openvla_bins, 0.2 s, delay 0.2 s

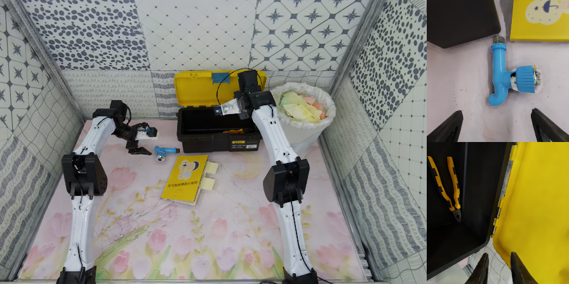R 111 -146 972, -5 -12 99, -25 -96 -13, 25. L -267 9 1058, 59 38 71, -9 91 -41, 77. Camera 884, 0 -63 -78

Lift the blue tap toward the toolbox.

124 135 120 122 114 153 90 134 135 139 128 127 127 124
